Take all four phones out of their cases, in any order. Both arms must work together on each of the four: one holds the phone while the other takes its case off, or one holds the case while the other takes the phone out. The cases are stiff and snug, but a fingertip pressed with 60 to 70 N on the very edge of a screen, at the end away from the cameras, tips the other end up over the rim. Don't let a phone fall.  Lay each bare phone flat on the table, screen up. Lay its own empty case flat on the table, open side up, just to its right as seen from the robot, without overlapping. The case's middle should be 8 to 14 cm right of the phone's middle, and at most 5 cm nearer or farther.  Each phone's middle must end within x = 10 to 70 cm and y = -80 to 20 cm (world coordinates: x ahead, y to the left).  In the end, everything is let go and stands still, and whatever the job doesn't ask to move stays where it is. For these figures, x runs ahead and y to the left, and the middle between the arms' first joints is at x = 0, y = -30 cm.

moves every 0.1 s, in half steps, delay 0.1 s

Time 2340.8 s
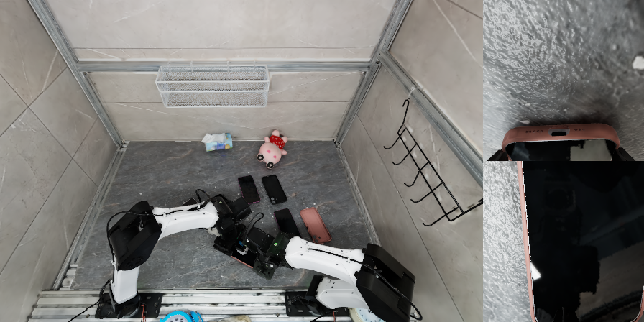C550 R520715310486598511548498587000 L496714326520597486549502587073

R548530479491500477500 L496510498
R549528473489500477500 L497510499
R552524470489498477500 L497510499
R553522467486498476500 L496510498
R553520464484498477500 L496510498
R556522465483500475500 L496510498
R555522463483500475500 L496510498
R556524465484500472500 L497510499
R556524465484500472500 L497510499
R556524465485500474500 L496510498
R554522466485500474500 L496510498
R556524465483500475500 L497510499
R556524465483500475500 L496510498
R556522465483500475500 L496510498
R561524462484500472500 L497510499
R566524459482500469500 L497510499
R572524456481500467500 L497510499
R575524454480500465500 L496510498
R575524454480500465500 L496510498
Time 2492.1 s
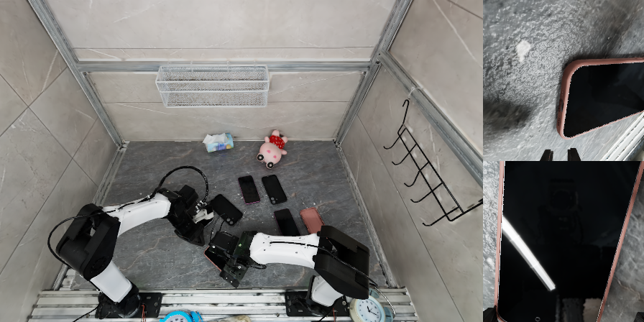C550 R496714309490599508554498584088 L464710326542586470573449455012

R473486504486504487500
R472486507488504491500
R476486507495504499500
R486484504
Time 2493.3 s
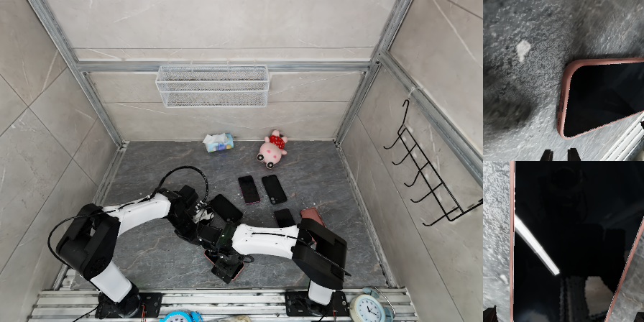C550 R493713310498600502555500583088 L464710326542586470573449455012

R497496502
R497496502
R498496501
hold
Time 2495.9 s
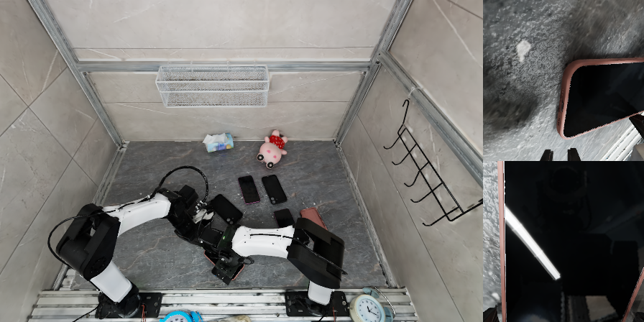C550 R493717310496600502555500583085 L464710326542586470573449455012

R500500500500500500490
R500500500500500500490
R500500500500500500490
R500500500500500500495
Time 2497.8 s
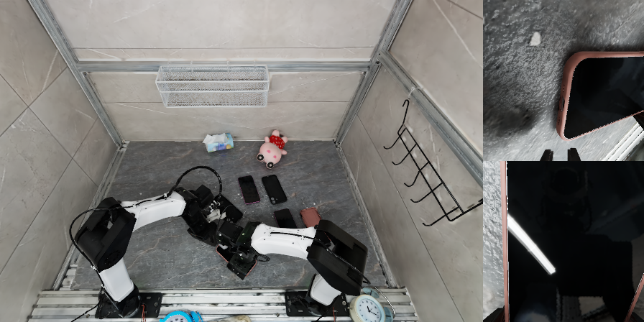C550 R505717313492600501557503582076 L477711327540586467574449456012

R552498506502494492500 L541488522505498497500
R540498505502494492500 L530488520505498497500
R536498502500494493500 L527488519505498497500
R536498502500496493500 L526488517505498497500
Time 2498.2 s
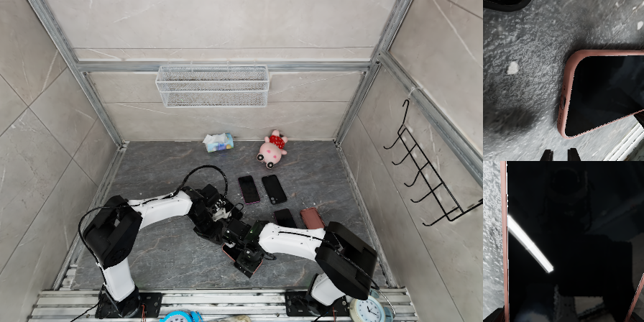C550 R509717314492600502556503583076 L480711328540586468574449457012

R540498502500496493500 L531488517505500497500
R540498502500496493500 L531488517507500496500
R539498500500496493500 L531488517507500496500
R535498500500496493500 L525490515507500496500
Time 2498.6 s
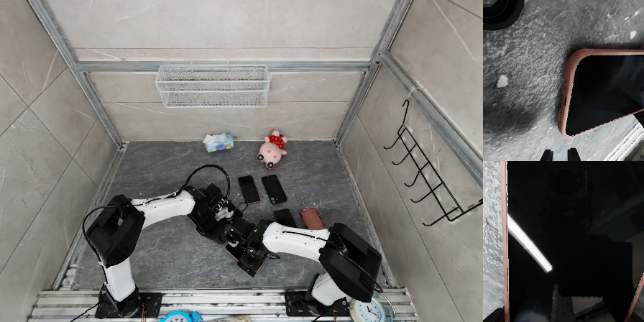C550 R512717315492600502557503582076 L483711329540586468574449457012

R530498499500496493500 L521490516507500496500
R522498499500496493500 L516490516507500496500
R521498497500496493500 L515488514505500497500
R520498498500496493500 L515488514505500497500
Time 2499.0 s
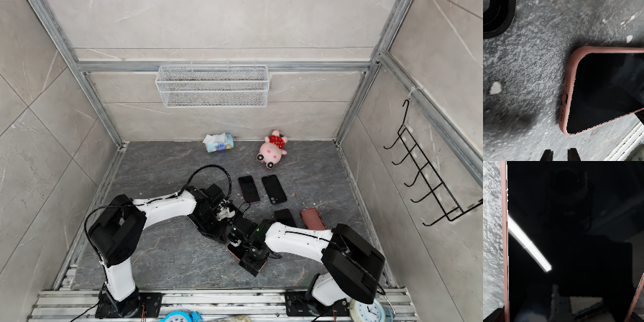C550 R514717315492600502556503583076 L484711329540586468574449457012

R520498498500496493500 L512490512505500497500
R517498497501498495500 L506496506
R512498497
R506498499
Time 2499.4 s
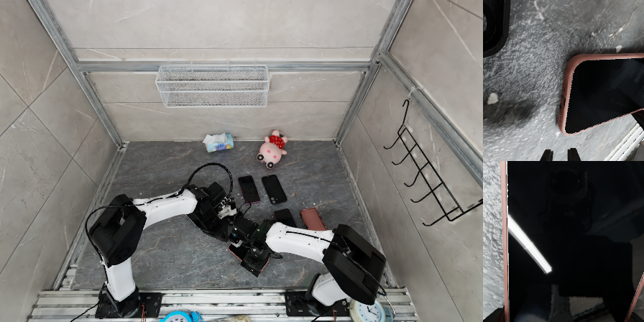C550 R516717315495600502555501583076 L485710331541586469574449456012

hold
hold
hold
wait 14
R497500502500500500514
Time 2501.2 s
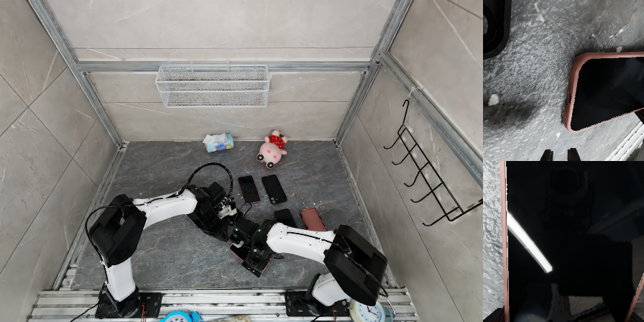C550 R517717315496600502555500583076 L486710331541586470574449456012

R498500501500500500512
R498500501500500500507
hold
hold
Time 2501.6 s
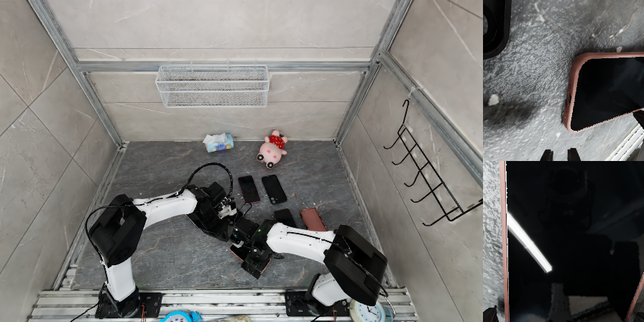C550 R516716315496600502555500583087 L486710331541586470574449456012

hold
R500492500
R503484498
R505474497497500495500
R507464496494500490500
R507474496494500490484
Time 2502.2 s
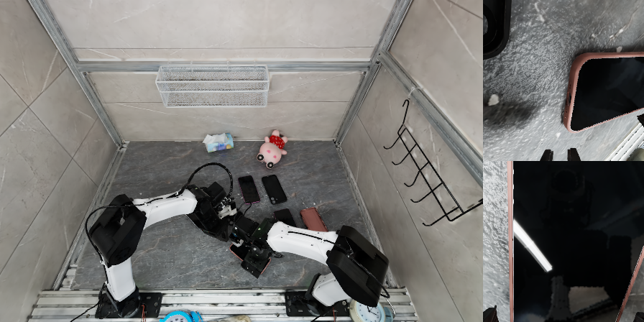C550 R516714315496600502555500583087 L486710331541586470574449456012

R510490494495500491484
R516506488495500491491
R515508489493500492500
R511508491496500493500
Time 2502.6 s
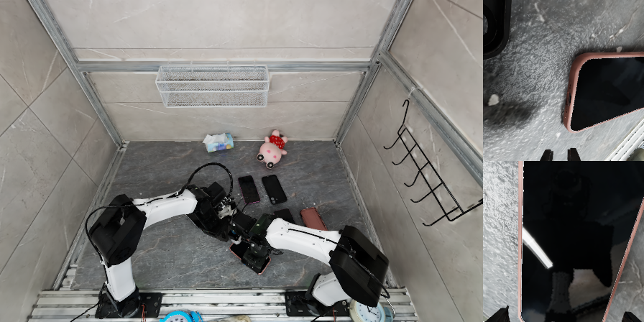C550 R516710315498600501555500583072 L486710331541586470574449456012

R510508494497500495500
R507508496
R505508497
R505506497
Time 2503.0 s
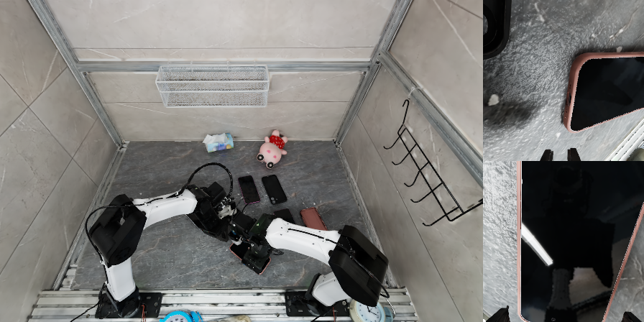C550 R516711315499600500555501583072 L486710331541586470574449456012

R505504497
R503504498
R503504498
hold
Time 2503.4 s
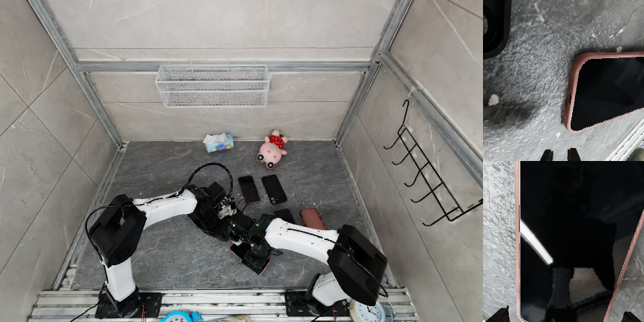C550 R517711315500600500555501583072 L486710331541586470574449456012

hold
R499506498
R498512497
R495516496
R496514500
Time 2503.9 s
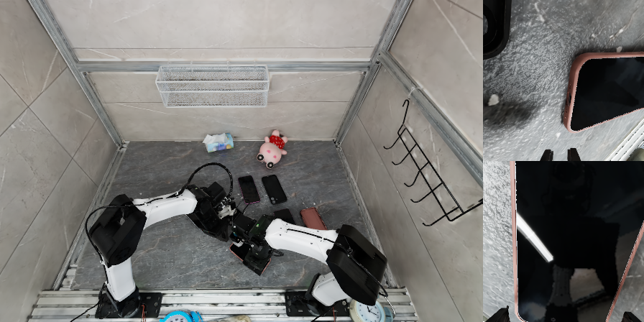C550 R518713313502600498556501583072 L486710331541586470574449456012

R493510504
R491506505
R493504504
R493502504
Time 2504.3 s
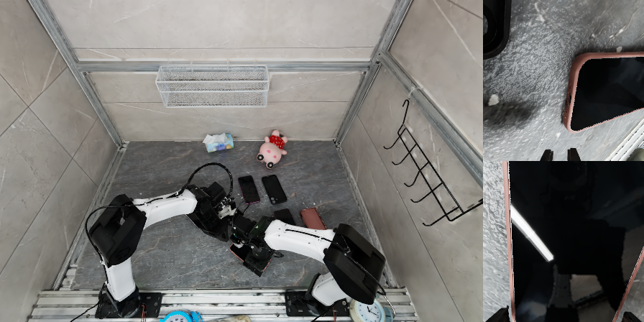C550 R518714313502600498556501583072 L486710331541586470574449456012

R493502504
R495502503
R495500503
R497500502
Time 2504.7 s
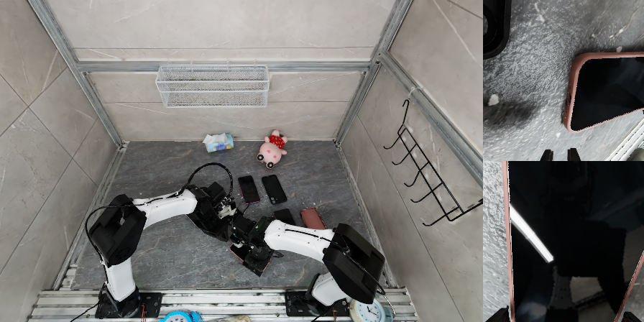C550 R518714314501600499556501583072 L486710331541586470574449456012

hold
hold
hold
hold
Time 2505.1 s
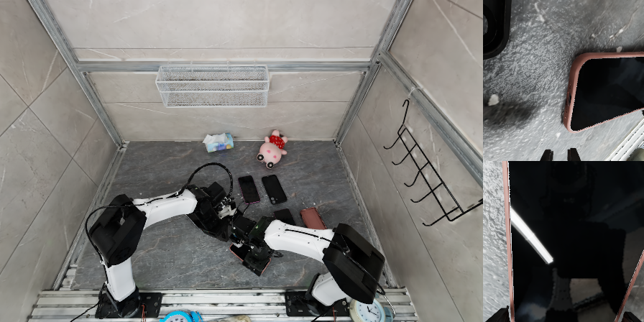C550 R517714314501600499556500583072 L486710331541586470574449456012

R501490502
R501482502
R499482503
R498482504
R495482507
R495484507
R493484509
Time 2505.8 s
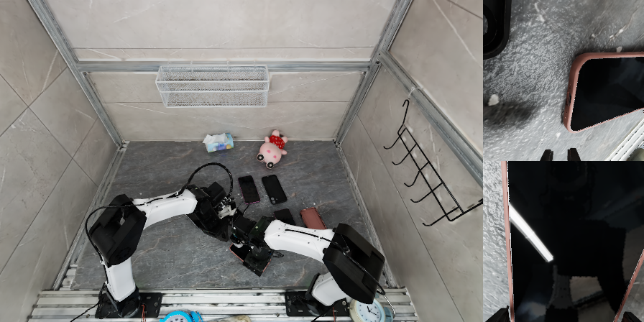C550 R518714314502600498556500583071 L486710331541586470574449456012

R492484507
R494486506
R498490504
R501494502
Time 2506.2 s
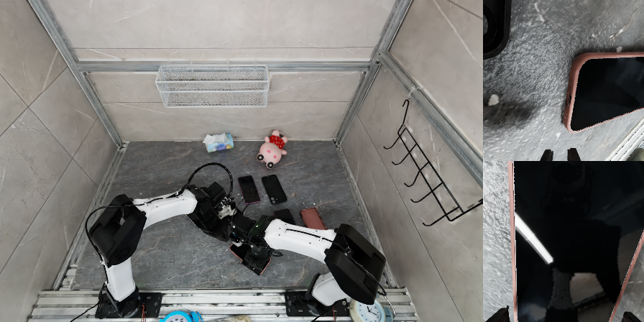C550 R517712314500600500556500583071 L486710331541586470574449456012

hold
hold
hold
R497506499
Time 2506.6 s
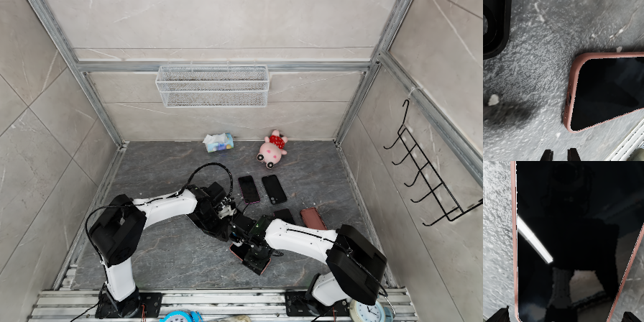C550 R517712314500600499555500583071 L486710331541586470574449456012

R496510498
R495512496
R498514497
R501518497
R502518496
R505520497
